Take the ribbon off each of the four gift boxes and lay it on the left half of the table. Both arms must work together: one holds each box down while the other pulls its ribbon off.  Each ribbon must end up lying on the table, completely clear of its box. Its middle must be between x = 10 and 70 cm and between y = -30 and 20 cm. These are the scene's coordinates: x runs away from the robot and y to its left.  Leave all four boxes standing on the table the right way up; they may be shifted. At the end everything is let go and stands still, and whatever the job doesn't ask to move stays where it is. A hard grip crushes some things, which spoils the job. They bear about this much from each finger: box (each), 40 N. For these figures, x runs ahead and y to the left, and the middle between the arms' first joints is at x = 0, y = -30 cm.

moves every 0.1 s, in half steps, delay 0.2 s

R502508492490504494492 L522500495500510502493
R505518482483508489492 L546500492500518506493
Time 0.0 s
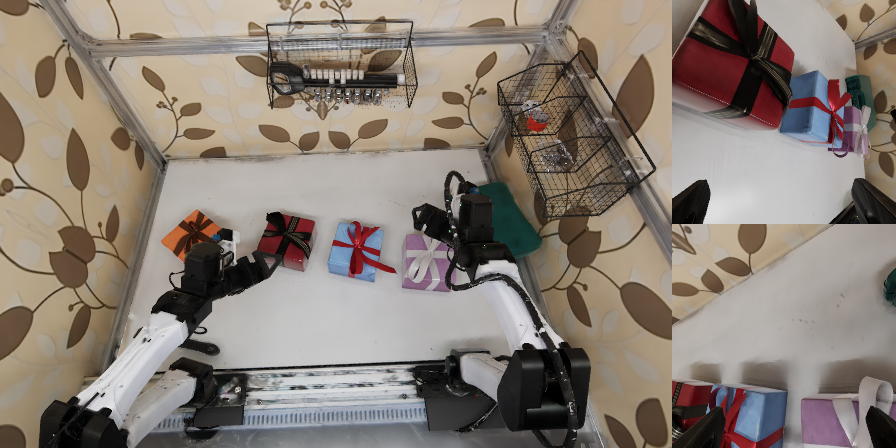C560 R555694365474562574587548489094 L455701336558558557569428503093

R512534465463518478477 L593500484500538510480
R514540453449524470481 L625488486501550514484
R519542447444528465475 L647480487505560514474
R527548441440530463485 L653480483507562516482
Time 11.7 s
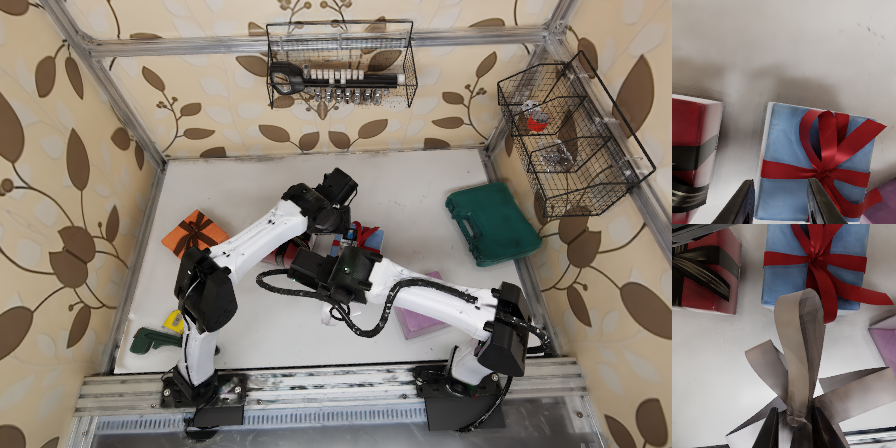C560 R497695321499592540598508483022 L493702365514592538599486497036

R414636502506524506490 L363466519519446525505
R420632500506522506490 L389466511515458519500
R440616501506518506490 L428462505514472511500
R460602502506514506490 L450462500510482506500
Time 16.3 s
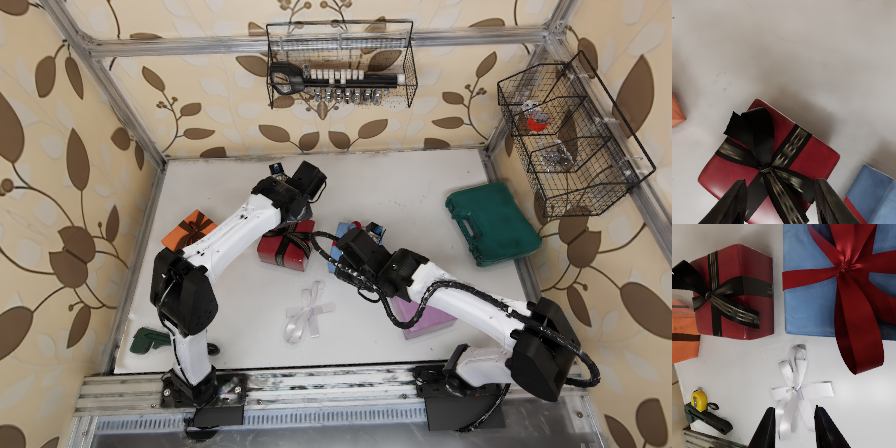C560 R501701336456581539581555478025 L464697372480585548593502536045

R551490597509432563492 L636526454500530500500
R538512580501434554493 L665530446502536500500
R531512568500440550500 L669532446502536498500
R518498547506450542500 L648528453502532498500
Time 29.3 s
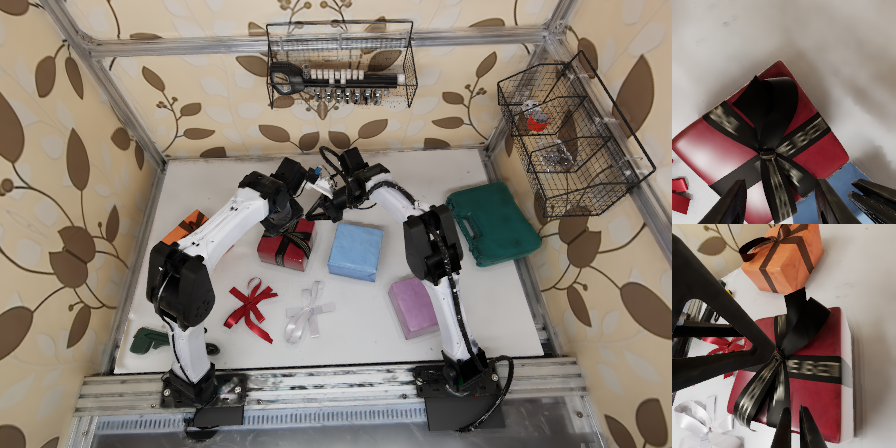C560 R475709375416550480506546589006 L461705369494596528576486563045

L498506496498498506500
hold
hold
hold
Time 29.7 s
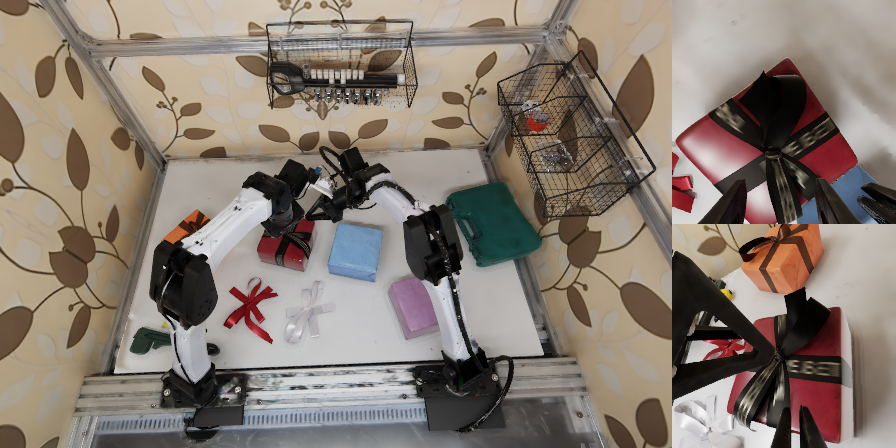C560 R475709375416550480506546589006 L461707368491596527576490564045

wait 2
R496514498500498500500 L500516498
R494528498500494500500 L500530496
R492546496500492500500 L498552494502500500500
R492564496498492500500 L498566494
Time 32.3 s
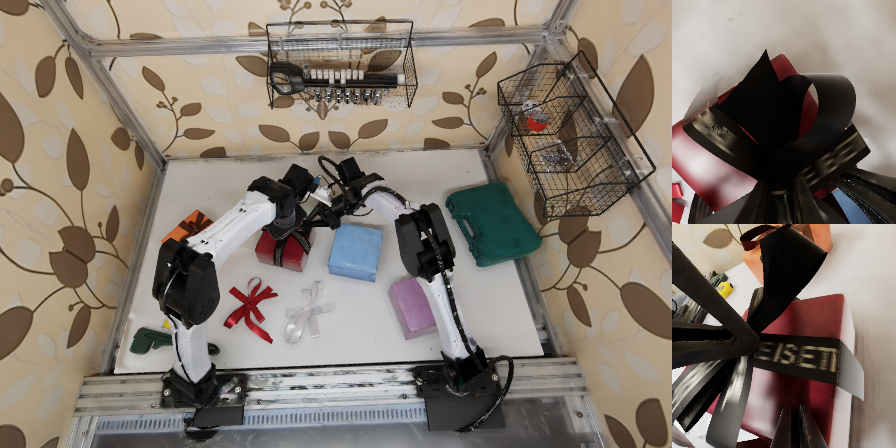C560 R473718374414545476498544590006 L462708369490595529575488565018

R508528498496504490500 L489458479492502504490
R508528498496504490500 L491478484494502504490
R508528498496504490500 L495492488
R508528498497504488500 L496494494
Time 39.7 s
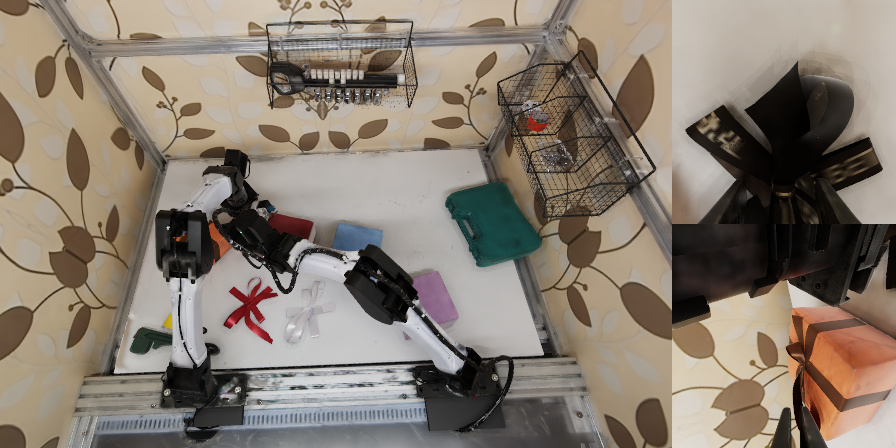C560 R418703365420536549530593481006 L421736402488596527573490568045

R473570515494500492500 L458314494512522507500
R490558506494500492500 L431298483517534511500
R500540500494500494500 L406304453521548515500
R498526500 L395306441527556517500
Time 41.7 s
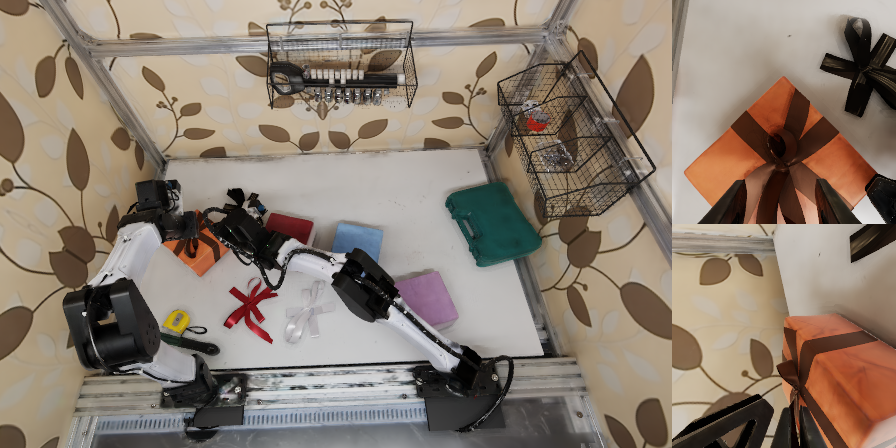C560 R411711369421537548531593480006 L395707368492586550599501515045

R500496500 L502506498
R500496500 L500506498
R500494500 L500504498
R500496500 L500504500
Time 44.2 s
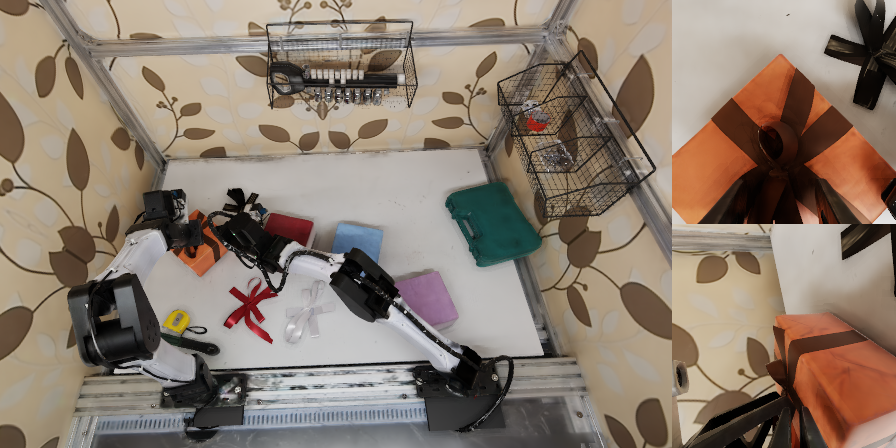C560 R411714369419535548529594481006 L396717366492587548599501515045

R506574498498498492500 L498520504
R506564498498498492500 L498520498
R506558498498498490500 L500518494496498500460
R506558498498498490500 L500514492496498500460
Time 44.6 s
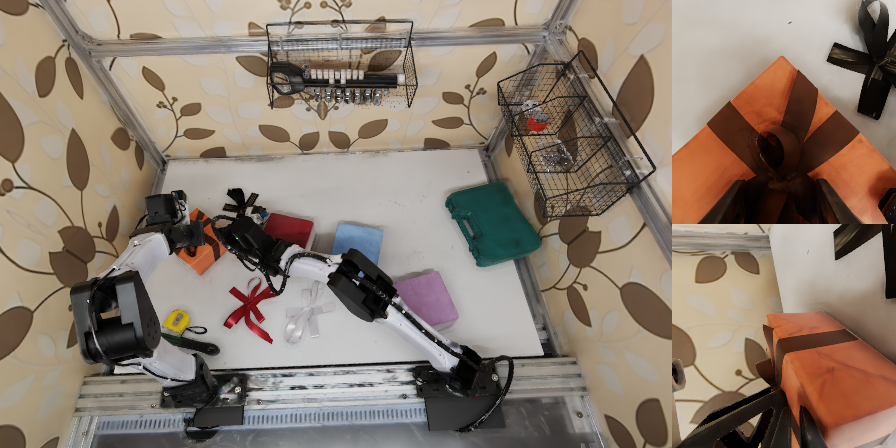C560 R411717369419533548528594482006 L395718368491585552599501515045

R508558498498498490500 L501518486492498498475
R508558498496498490500 L503522484490498498480
R508558496496498490500 L505522484490498498480
R508556496495498488500 L507522484490500498480
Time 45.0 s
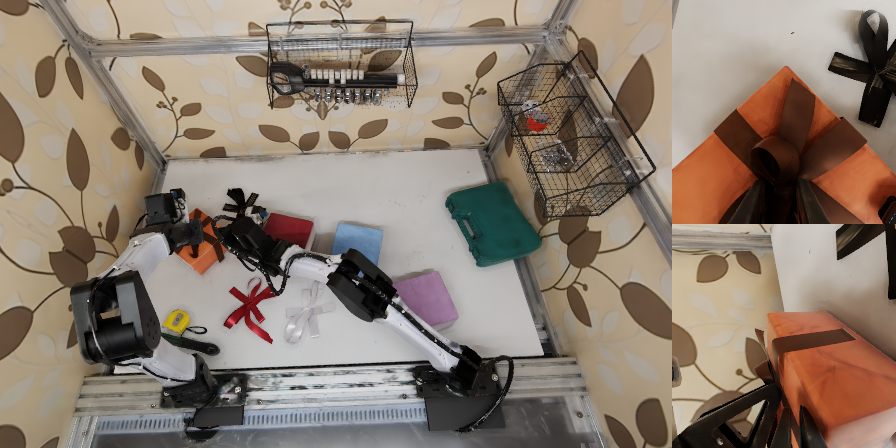C560 R411718369418532548527595483006 L395717369490584554599501516021

R510552496495500488500 L505502484490498498490
R510552494493500488500 L505482484490498498490
R510550494493500488500 L505448486490498498490
R510550494493500488500 L505416488494500498490
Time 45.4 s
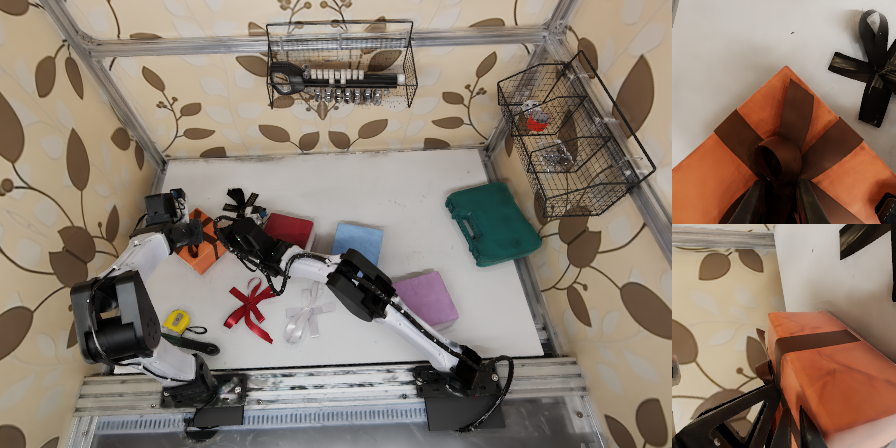C560 R410718369417530547526595485006 L395717369490584553599501517021

R512548499493502486500 L502388494
R512544499493504488500 L502376496
R512544499493504488500 L504392492
R512544499493504488500 L509416488
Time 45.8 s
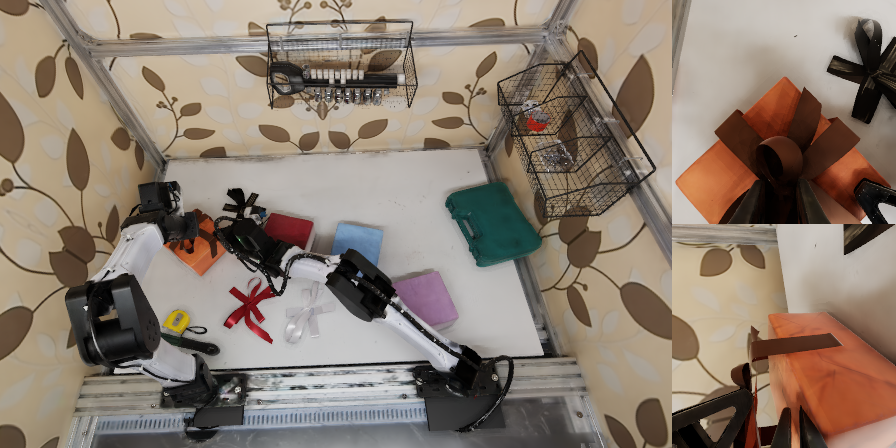C560 R410718369416529546526596486006 L394708369490586550598501518021

R512544499493504488500 L509448484
R512544499491504486500 L509466488
R512544499491504486500 L506472492
R512544499493504486500 L506470498506502500490
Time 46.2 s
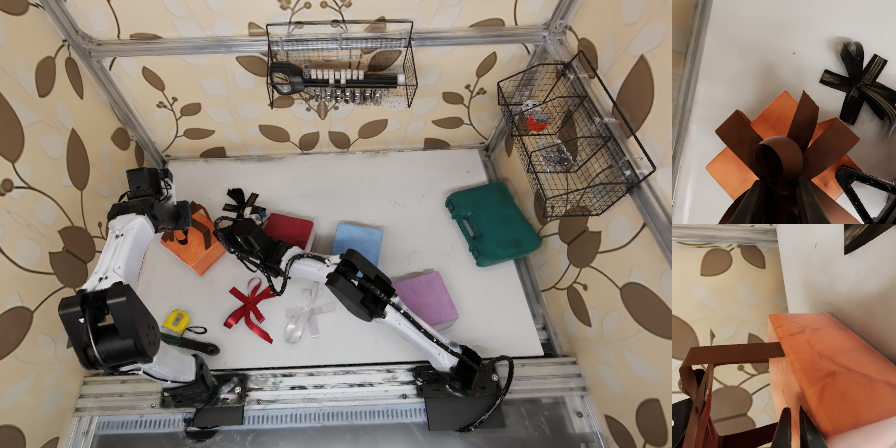C560 R410718369416529546525596486006 L394699369490587549598501518021

R512544499491504486500 L504468502508502500490
R512544499491504486500 L504466504508502500490
R512544499491504486500 L502468504508502502490
R512544499491504486500 L502474504508502502490
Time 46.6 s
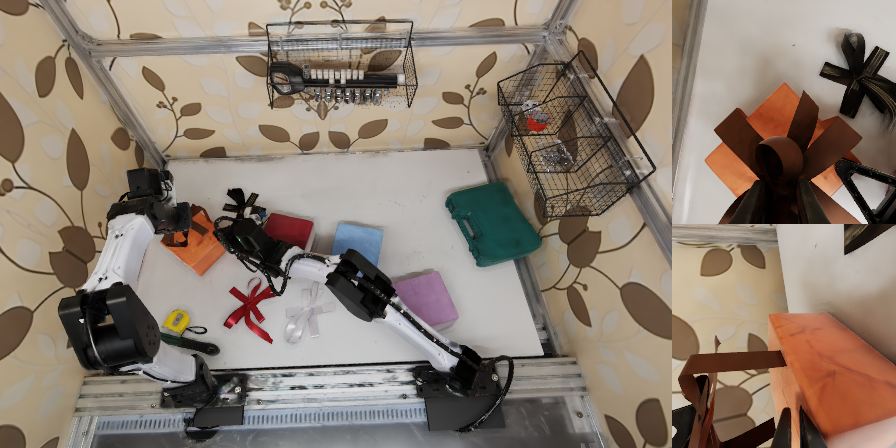C560 R410718369416529546525596486006 L395699368490588547598501518021

R512544499491504486500 L500488502
R512544499491504486500
R512544499493504486500 L500504502
R512544499493504486500 L500504502
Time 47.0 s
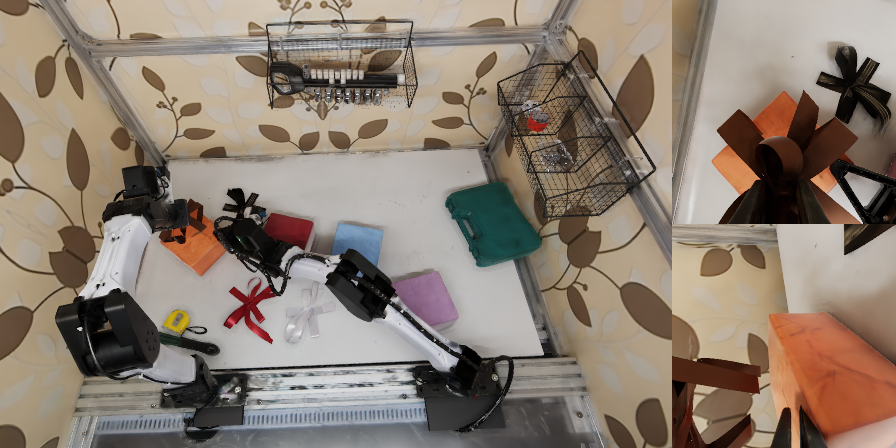C560 R410718369416529546525596486006 L395694368490586551598501518021

R512544499491504486500 L500504502
R512544499491504486500 L500504502
R512544499491504486500 L500504502
R512544499491504486500
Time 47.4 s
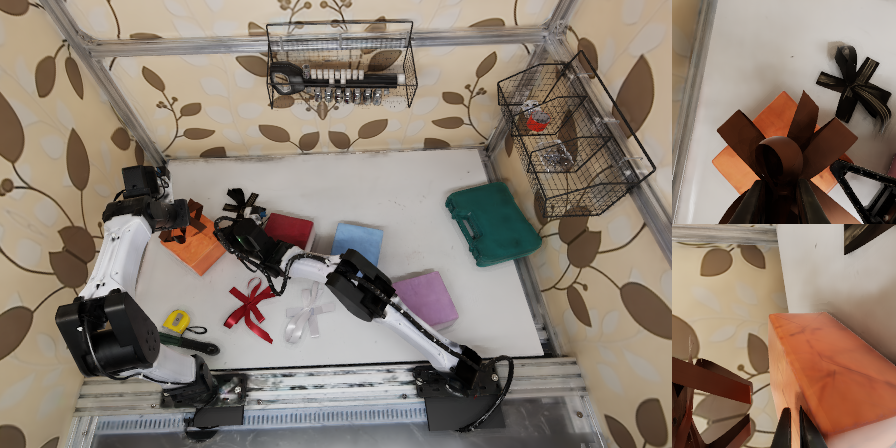C560 R410718369416529546525596486006 L395694368490586551598501517021

R512544499491504486500
R512544499491504486500 L500504502
R512544499493504486500
R512544499491504486500
R512544499491504486500
R512544499491504486500 L500504500
R512544499491504486500 L500504500
R512544499491504486500 L500504500
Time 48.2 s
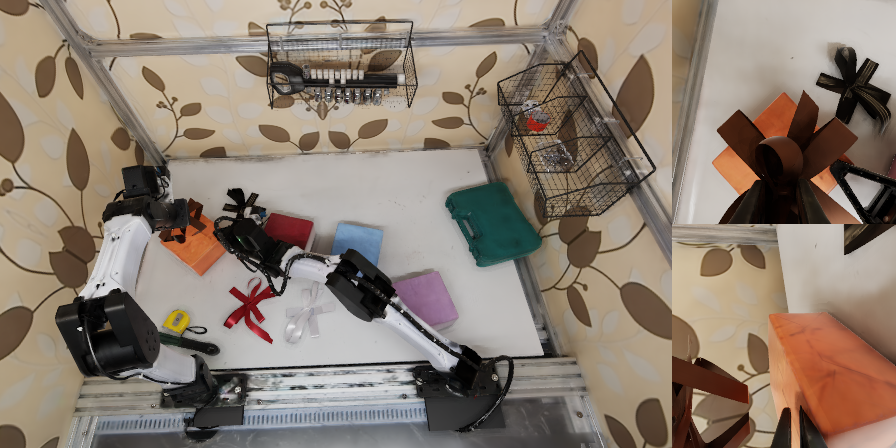C560 R410718369416529546525596486006 L395694368490585551598501517021

R512544499493504486500 L500504500
R512544499491504486500
R512544499491504486500
R512544499491504486500
R512544499491504486500
R512522499491504486500 L493494522
R512502499491504486500 L484486543502502500490
R514456499491504486500 L468474591506504502490
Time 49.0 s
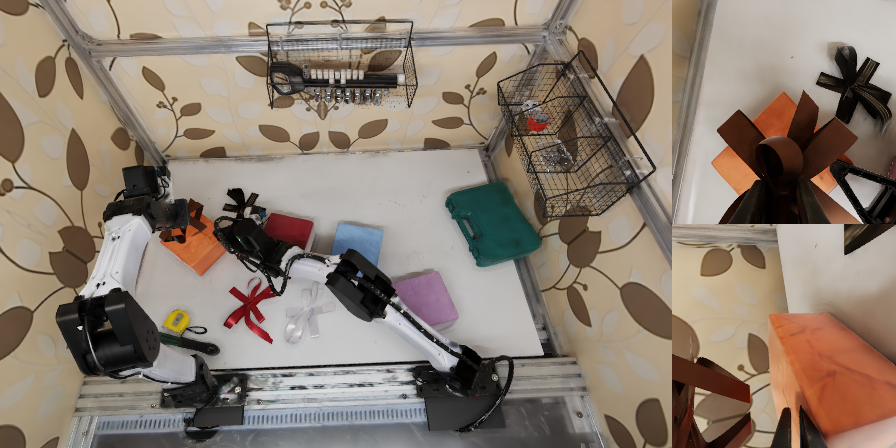C560 R410718369416529546525596486006 L395695369490586551598501517021

R514410497493504488500 L456464620508504502490
R527378489492504490520 L445474642510504502490
R535346486496504496520 L439490645508504502490
R547354476500504502528 L442542625506504502490
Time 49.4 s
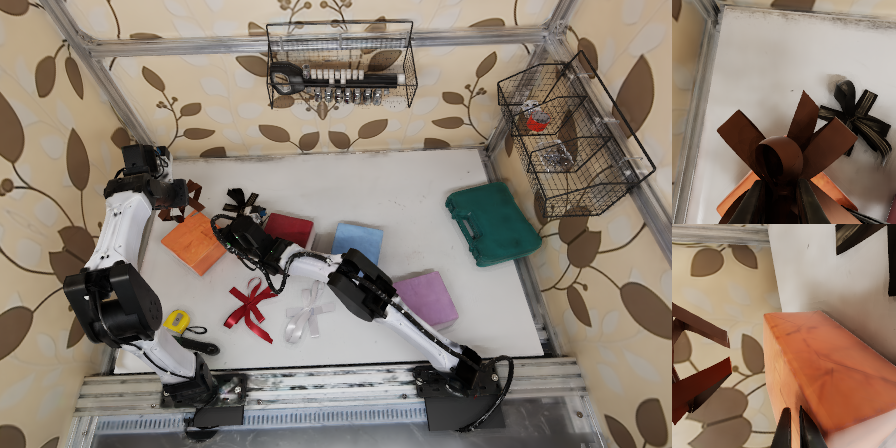C560 R411717368418536545531593483011 L391691386490583555599502515021

R555366471506502508518 L449582610506506502490
R547370476509502516517 L458624582506506500490
R531366485515502525508 L460636578512506503490
R506348500519502531500 L460626572518504505490
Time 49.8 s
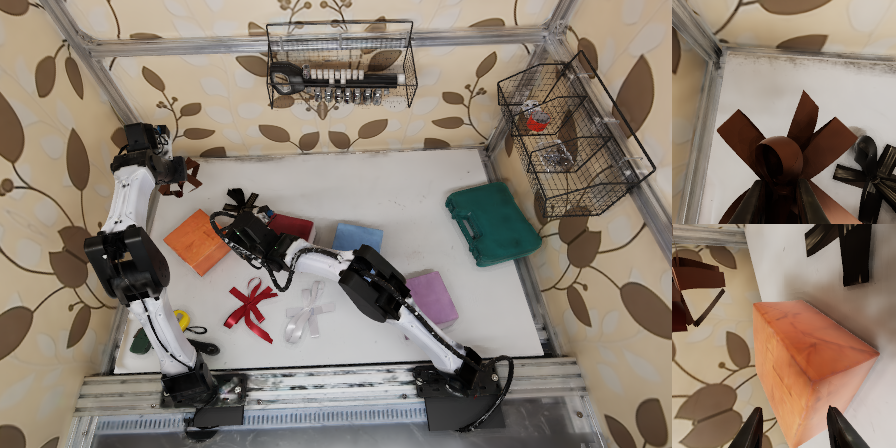C560 R420716363424550542543587476045 L383700407491581557599503512021

R494346506518502533500 L463620570520504505490
R486350509518502533500 L467602554518504505490
R485350511518502533500 L472588539516502503490
R485350511518502533500 L479566521512500503490
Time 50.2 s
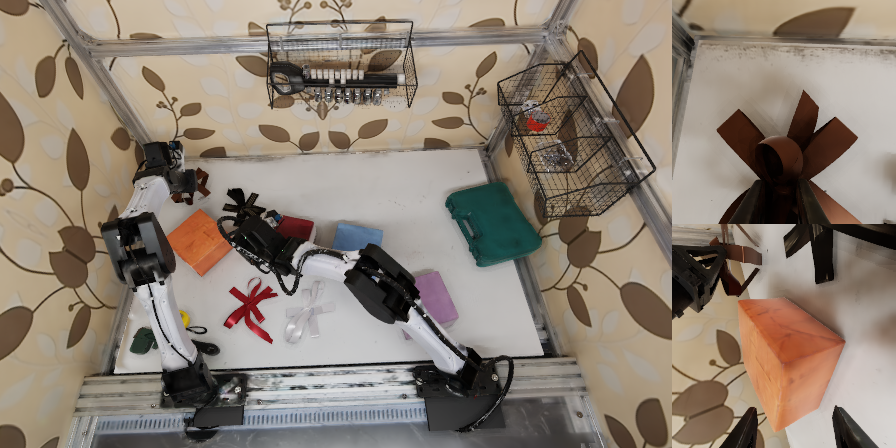C560 R424717361425552542545586474050 L380723417492580560600503509021

R483348511518502533500 L481552515510500500490
R485352511519502531500 L482532509508498500490
R486370509517502529500 L484520503
R490404508513502523500 L484512497502498500526
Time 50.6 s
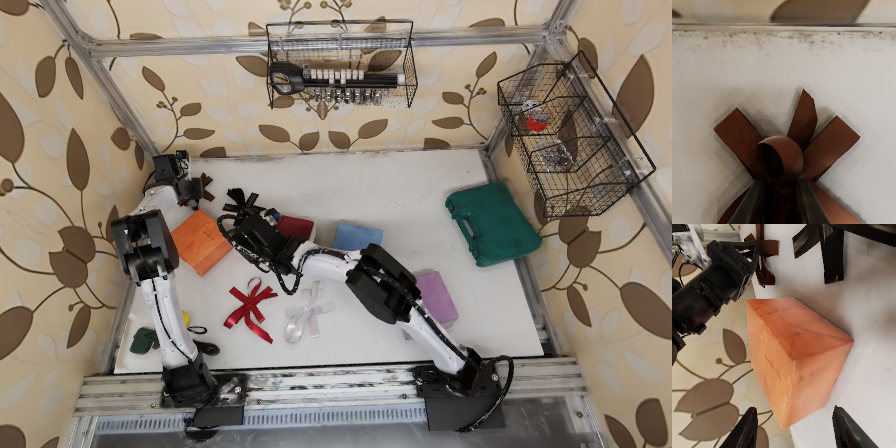C560 R424712361424548543542587476050 L379735420492577563600504508021

R492444506507502512500 L486510495502498500526
R494482502 L486512493500498500521
R496504500 L486512493
R498510498 L488510493
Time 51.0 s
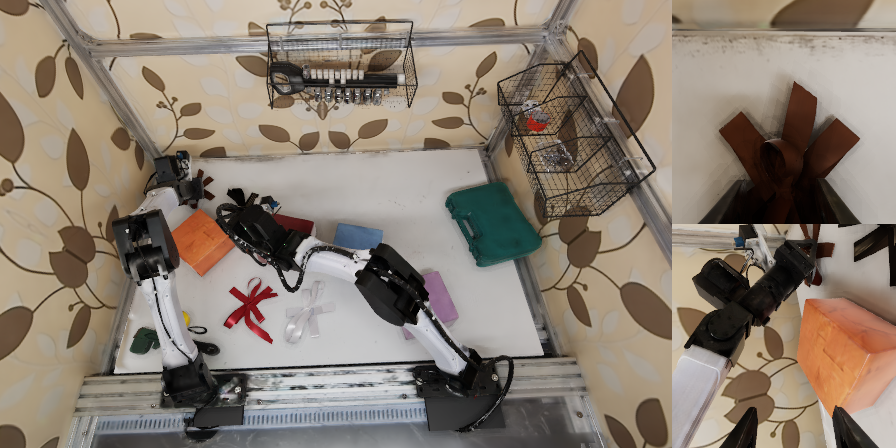C560 R422697362419536546532593482050 L379735421491576565600504508045

R500514498 L490508496
R500514498 L498508496
R500514500 L502506498
R500514500 L502506498
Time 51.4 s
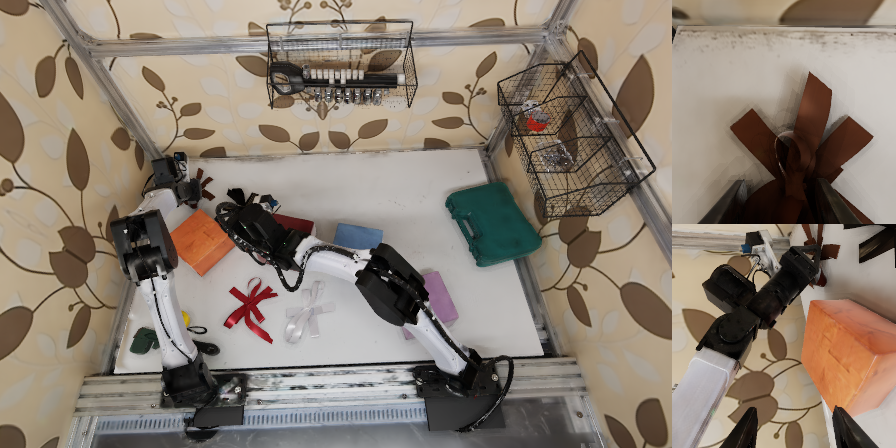C560 R422696363419536547531593482050 L377736421491575565599504510045

R500514500 L502506498
R500516498 L502506498
R502516498 L502506498
R500514500 L502506498
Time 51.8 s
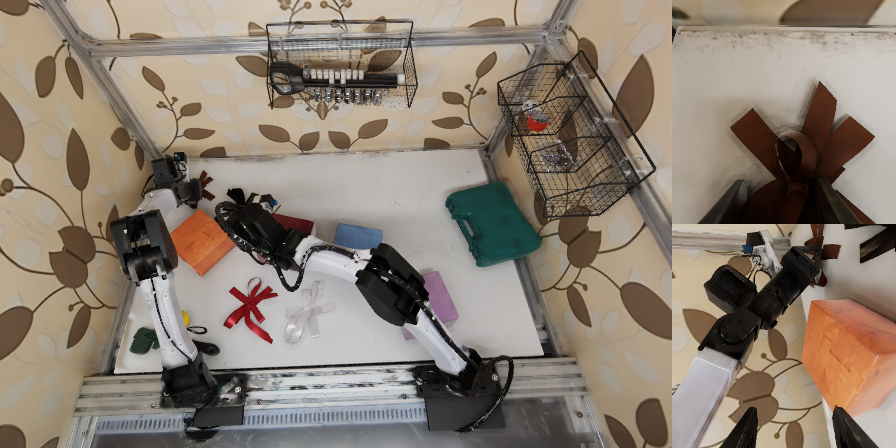C560 R422696363419536547531593482050 L377736421491575565599504509045

R500512500 L502504498
R500512500 L502504498
R500512500 L502504498
R500510500 L502504498
R500510500 L502504498
R500510500 L502504498
R500508500 L502504498
R500506498 L502504498
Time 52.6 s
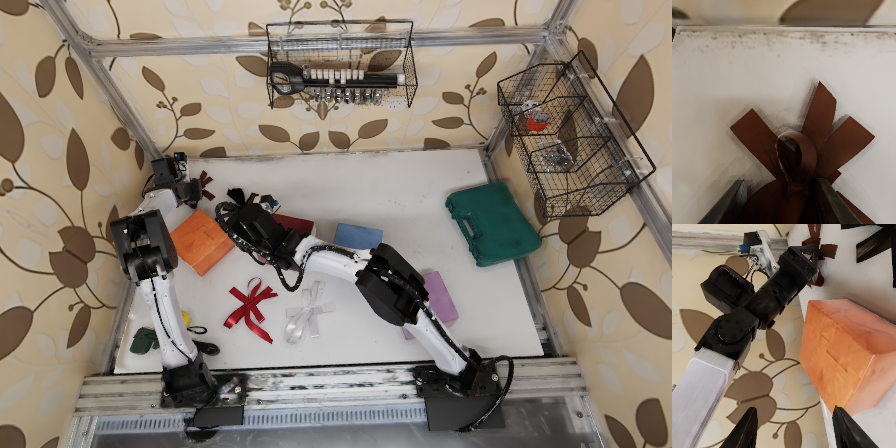C560 R422697363420537547532593482050 L377736421491575565599504509045

L502504498
L502504498
L502504498
L502504498
L502504498
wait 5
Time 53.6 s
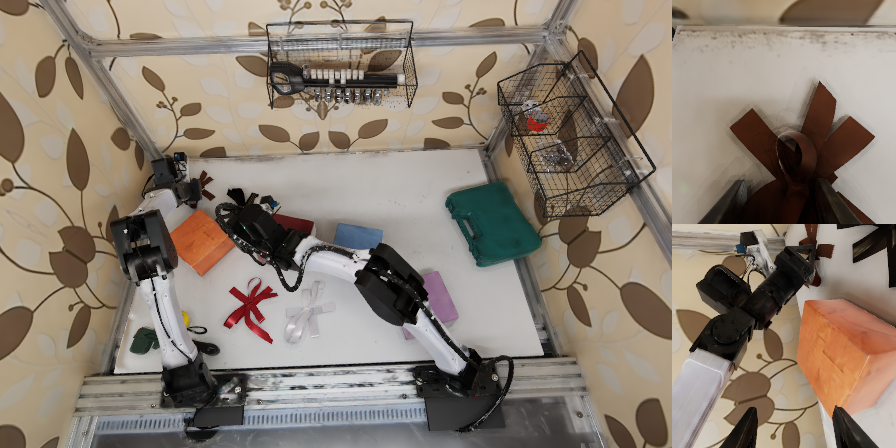C560 R422698363420537547532593481050 L377736421491575565599504509045

R500496502
hold
R498496500 L500482498
R498496500 L500462498
R498496500 L500414498
R500496502 L500370498
R498496500 L505342484506500500510
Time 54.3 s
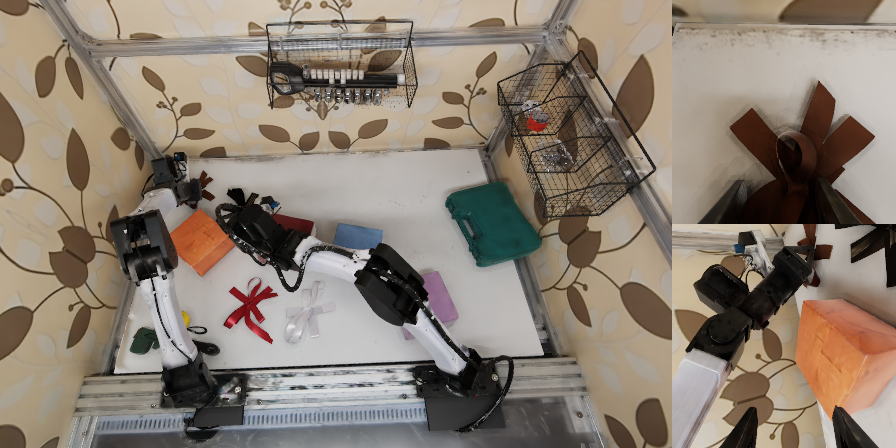C560 R423698363420538547533593481050 L377736420491577563599504509045

L507318474514500503510
L507320474518500505510
L507342478520500505505
L502388490518500505500
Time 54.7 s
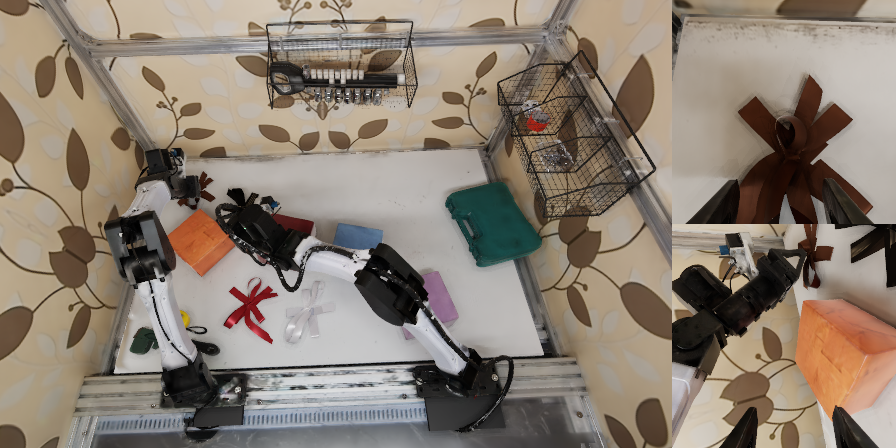C560 R423698363420538547533593481050 L378726415493581558600502509056

L502426494514500503500
L500440502512500503500
L498434508516500503500
L495428512518500505500
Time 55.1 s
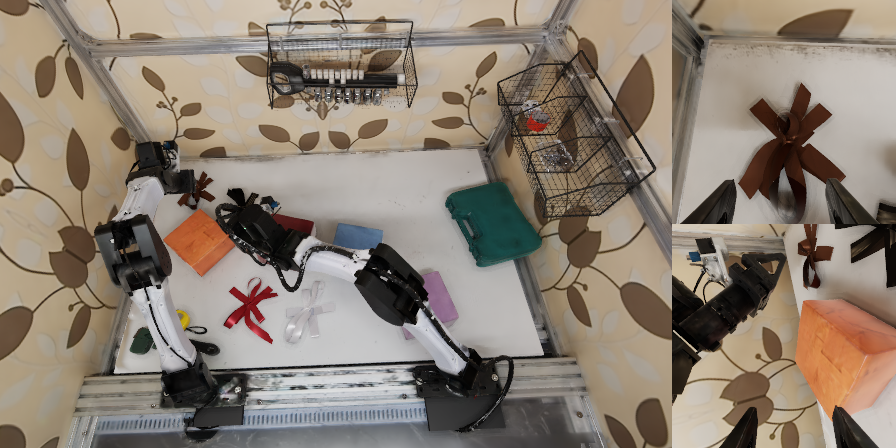C560 R423698363420538547533593481050 L379718412492581559600503509059

R500496502 L495428514518500505500
L495430514518500505500
L495436512516500505500
L495456512514500503500
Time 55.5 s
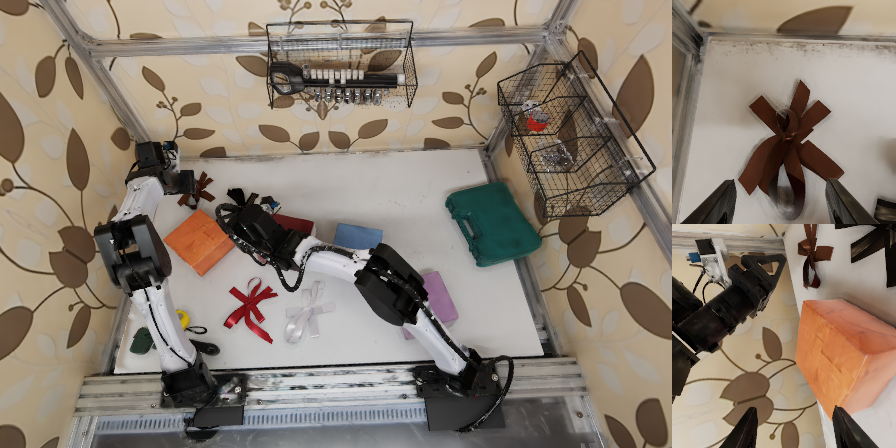C560 R423698363420538547533593481050 L379716412492580559600503509059

L498482508508500502500
L498502504
L498512500
L498512498
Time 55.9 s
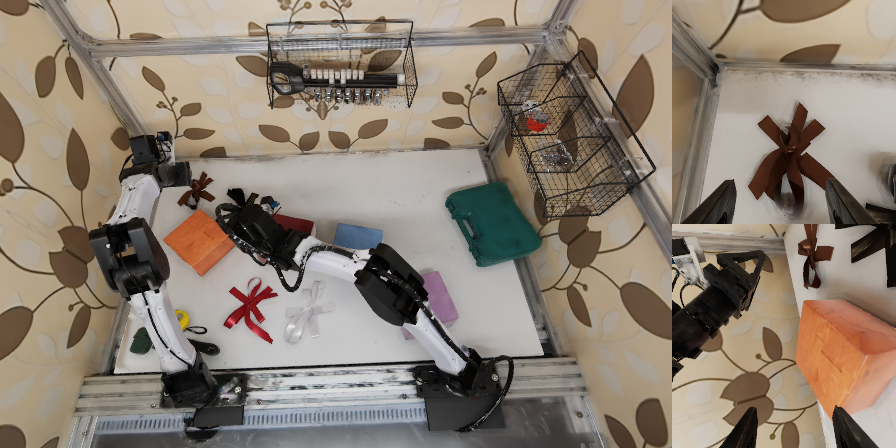C560 R423698363420537547533593481050 L379708414491575565599504509059

L498512498
L500514498
L500512498
L498510498
L498508500
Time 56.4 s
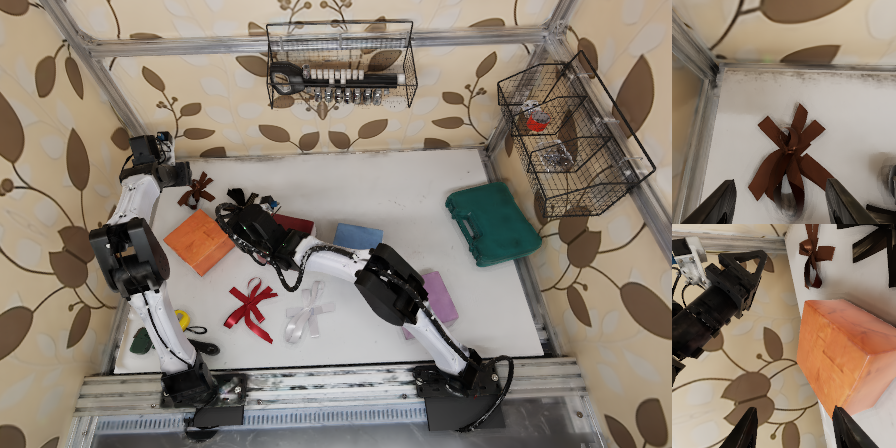C560 R422698363420537547532593481050 L379708414491575565599504509059

L498506500
L498506500
L498506500
L498506500
L498506500
L498506500
L498506500
L498506500
L500506500
L498506500
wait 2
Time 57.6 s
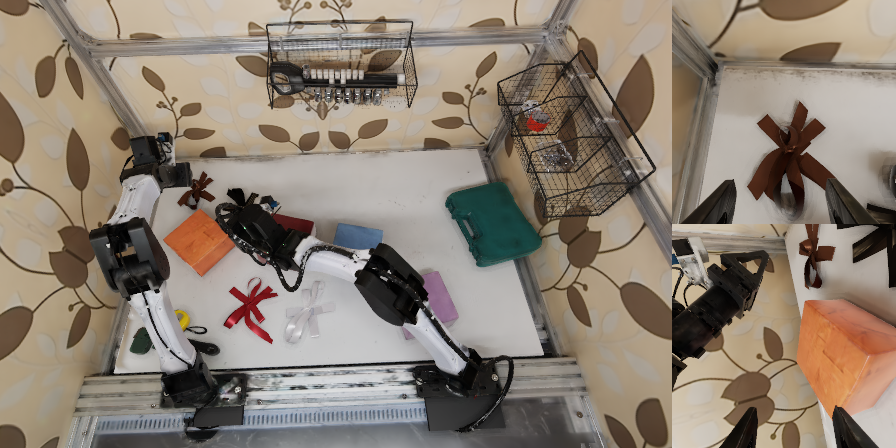C560 R422698363420537547532593481050 L379709414491576565599504509059

hold
hold
hold
hold
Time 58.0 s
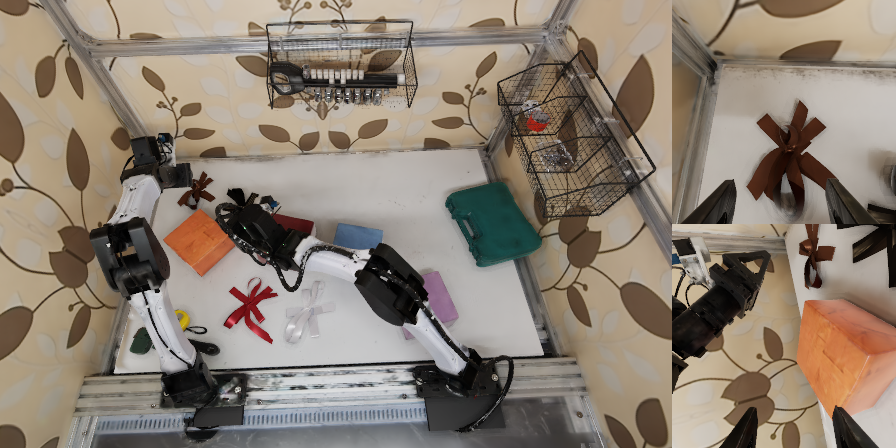C560 R422698363420537547532593481050 L379709414491576565600504509059

hold
hold
hold
hold
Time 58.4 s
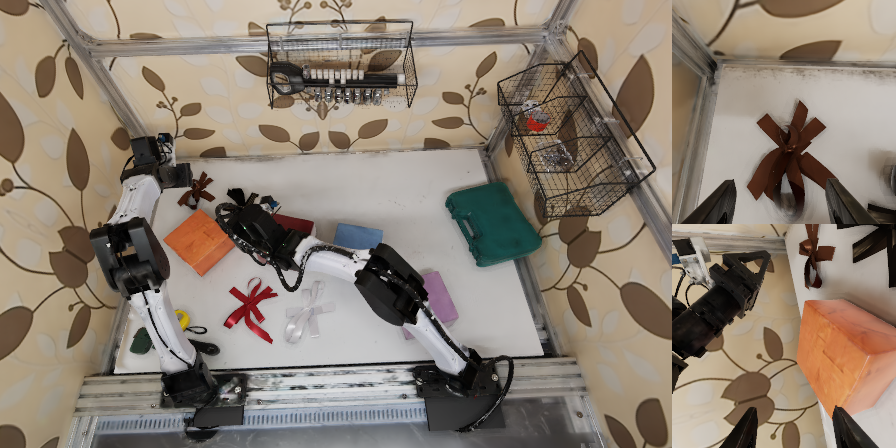C560 R422698363420537547532593481050 L379709414491576565600504509059

done
